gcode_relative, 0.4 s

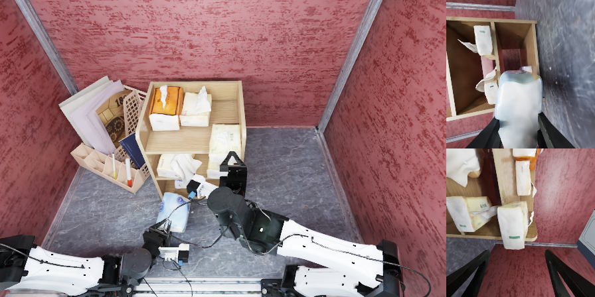R 249 -107 357, 99 0 -11, 11 -2 99, 92. L 176 98 126, 90 -38 -21, -19 9 -98, 41. Camera -139 -87 905, 64 1 -77, 1 -100 0

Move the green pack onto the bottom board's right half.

T1 G91 G1 X28.8 Y0.3 Z-1.5 A-0.2 B0.1 C-0.2 S93.0
T2 G91 G1 X0.0 Y0.0 Z0.0 A0.0 B0.0 C0.0 S35.7
